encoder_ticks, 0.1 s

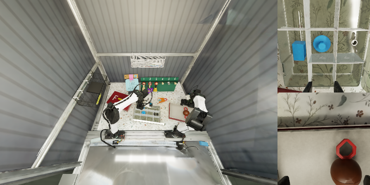R joints -33 85 68 -60 -4 -16, 260 -457 122, 21 -5 -98, -29 -96 -1, 90. L joints -47 104 94 -75 8 51, 228 27 145, -4 -15 -99, -99 15 2, 28. Camera -147 49 897, 61 1 -79, -1 -100 -2
1669,3019,2817,1367,2005,1869,90,1512,3235,3122,1196,2133,2630,28

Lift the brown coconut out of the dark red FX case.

1625,3077,2865,1276,2014,1806,90,1512,3235,3122,1196,2133,2630,27
